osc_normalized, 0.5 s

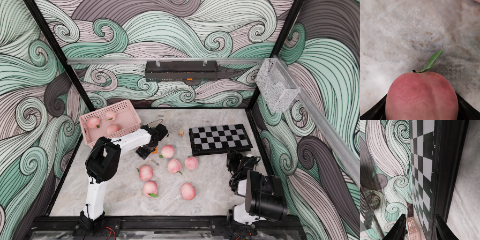R 338 -337 83, 94 9 -33, -32 -3 -95, 37. L 374 137 41, 24 38 -89, 83 -55 -1, 70. Camera -124 -68 902, 65 0 -76, 0 -100 0

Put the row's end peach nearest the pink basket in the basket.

[0.000, 0.000, 0.000, 0.000, 0.000, 0.000, 0.23, -0.023, -0.028, 0.433, 0.017, -0.009, 0.022, -0.37]
